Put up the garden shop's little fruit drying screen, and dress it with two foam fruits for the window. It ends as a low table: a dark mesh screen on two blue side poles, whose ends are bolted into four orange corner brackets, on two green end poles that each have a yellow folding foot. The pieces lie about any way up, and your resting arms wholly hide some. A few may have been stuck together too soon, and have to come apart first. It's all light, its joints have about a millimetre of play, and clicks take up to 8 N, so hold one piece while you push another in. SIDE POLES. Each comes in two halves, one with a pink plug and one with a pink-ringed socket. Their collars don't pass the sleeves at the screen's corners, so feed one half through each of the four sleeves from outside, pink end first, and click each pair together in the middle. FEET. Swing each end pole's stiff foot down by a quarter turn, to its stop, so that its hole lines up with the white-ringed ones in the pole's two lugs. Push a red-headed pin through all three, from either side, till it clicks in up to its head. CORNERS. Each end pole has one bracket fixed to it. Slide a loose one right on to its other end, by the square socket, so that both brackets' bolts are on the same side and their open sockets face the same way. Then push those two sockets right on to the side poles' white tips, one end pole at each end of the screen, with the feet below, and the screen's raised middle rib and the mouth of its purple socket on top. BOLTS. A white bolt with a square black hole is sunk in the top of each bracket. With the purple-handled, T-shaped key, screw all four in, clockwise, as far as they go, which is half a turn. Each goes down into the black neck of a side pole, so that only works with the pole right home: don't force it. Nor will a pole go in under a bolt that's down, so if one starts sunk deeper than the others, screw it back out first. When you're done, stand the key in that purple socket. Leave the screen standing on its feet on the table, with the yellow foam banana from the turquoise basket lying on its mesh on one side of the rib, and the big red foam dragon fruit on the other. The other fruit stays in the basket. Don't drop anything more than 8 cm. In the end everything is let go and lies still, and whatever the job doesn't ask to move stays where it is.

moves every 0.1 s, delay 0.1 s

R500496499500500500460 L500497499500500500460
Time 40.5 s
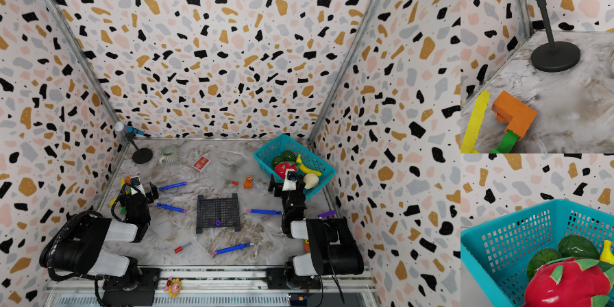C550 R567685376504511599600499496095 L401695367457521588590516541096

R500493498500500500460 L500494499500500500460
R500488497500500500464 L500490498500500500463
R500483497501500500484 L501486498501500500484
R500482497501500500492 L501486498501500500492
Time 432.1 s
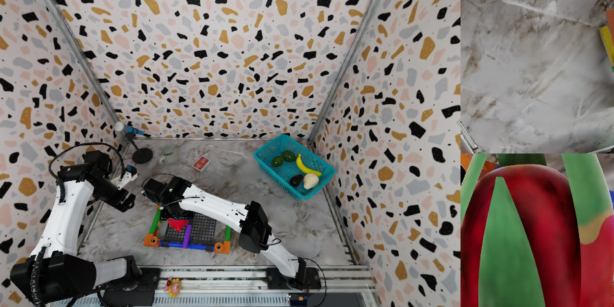C550 R454689327485598513599513511071 L400673337497598521592510463097

R499506505503499502500 L476490496505489503500
R499500506503499502500 L484492499504492503500
R499499506503499502500 L490493500504495503500
R499498506 L495494501504498503500
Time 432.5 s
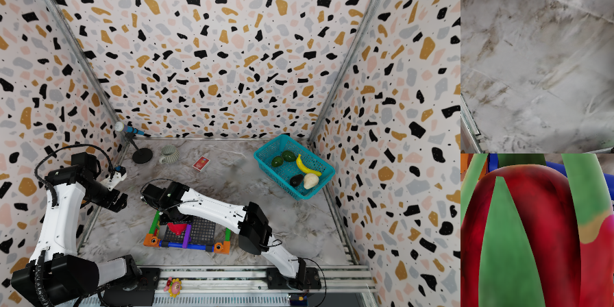C550 R454690327485598513598514511071 L396673336496598522595511469097

R499498506 L495494501504498503500
R499498506 L495494501504498503500
R499498506 L495495501503498503500
R499498505 L495496502503498502500
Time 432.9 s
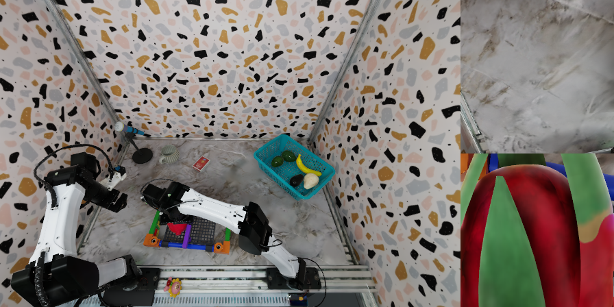C550 R454690327484598513598514511071 L396672336495597523595512470097

R499498505 L496497502
R499498505 L498498502
R499498505 L499499502
R499498505
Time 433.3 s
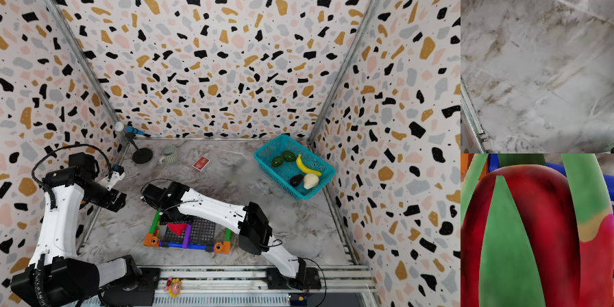C550 R454690327484598514598514511071 L395671337494597524595514471097

R499498505
R499498505
R499498505
R499497505502500501517
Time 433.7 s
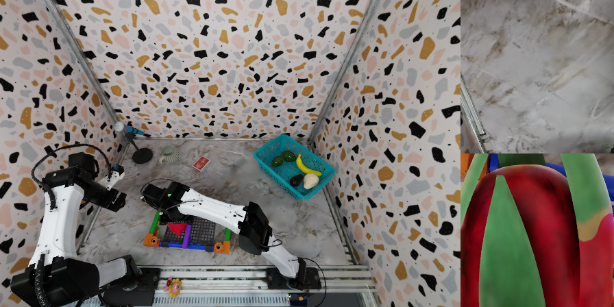C550 R454690327484598514598514511071 L395671337493597525595514471097

R499496505502500501517
R500496505502499501511
R500496504
R500496504
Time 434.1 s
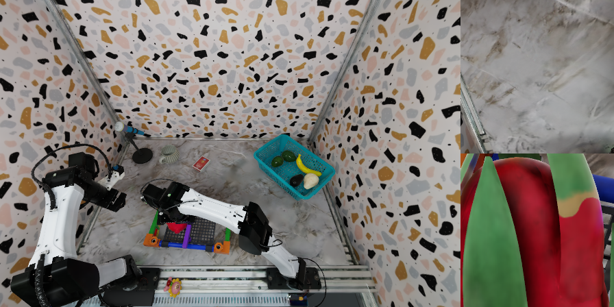C550 R454691327484598514598514512087 L395671337493597525595514471097

R500495504
R500494504
R500494503
R500495503
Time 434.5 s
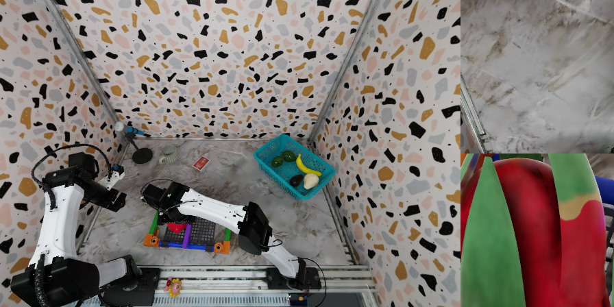C550 R454691327484598514598514512087 L395671337493597525595514471097

R500495503
R500495503
R500495502
R499495501
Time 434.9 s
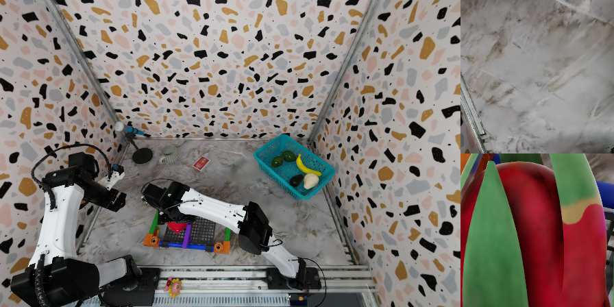C550 R454691328485598515598514512087 L395671337493597525595514471097

R499495500
R499495500
R499496499
R499496499
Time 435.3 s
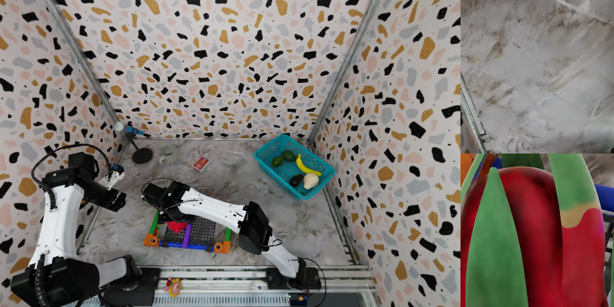C550 R454690328484598515598514512087 L395671337493597525595514471097

R499497499
R500498499
R501499498
R501499498
hold
hold
R501499498
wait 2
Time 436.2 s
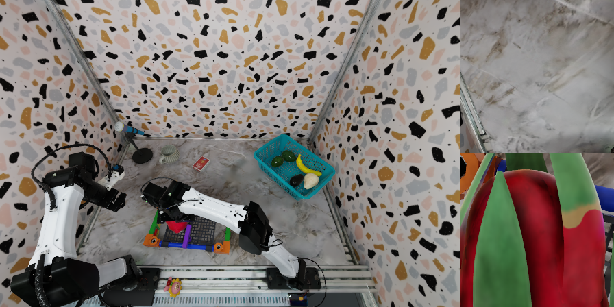C550 R454689328483597516598515512087 L395671337493597525595514471097

hold
R501502499
R501503499
R501503499
R501496500
R501487501501500500500
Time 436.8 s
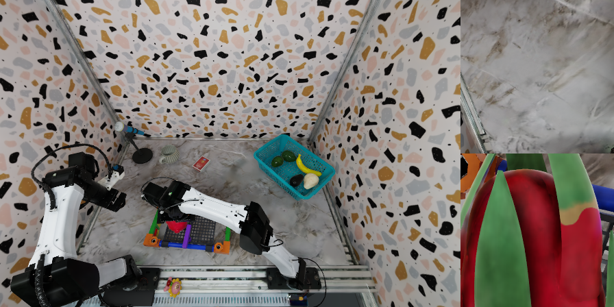C550 R454689328484597516598515512087 L395671337493597525595514471097

R501481500
R501479500
R503481498
R504482498
